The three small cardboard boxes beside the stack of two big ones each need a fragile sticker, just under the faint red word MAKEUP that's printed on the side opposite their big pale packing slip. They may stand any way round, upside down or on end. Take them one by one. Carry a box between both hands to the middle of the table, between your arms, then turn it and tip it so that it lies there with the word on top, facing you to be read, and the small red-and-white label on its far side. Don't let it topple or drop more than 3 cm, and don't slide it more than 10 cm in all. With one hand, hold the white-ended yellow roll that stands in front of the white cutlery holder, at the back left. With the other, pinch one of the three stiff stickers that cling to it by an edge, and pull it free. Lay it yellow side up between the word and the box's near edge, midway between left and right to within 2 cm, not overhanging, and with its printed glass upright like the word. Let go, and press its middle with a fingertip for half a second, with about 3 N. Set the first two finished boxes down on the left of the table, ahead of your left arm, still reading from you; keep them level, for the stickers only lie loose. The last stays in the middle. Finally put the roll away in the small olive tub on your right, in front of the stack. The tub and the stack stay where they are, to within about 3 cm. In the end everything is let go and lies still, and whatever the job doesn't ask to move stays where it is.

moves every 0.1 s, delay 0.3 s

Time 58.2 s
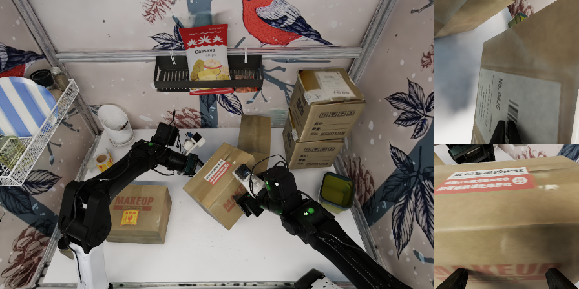C550 R522675346450561562570487570076 L495682367588547495539421453000

R487519502503496515500 L540526456496519488500
R480505505508494514500 L530517459495516489500
R478494508510494514500 L526510463496514490500
R481491505508494512500 L518511473497509495500
R486500498503494509500 L511515482498506498500
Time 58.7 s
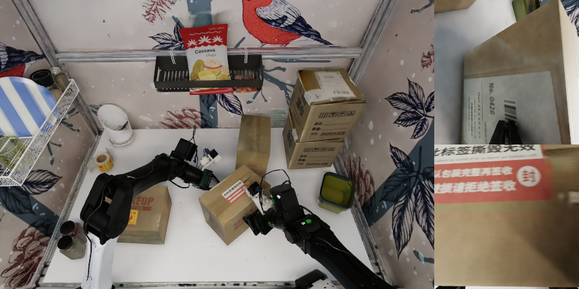C550 R531702340455574550577504563076 L505699363588545486533420450000

R489504490500493506500 L505514488499504500500
R493509483496493504500 L498513495499502502500
R498508477496493504500 L493512499499502502500
R503508471495493504500 L488512504498502502500
R509504471498494504500 L486510511
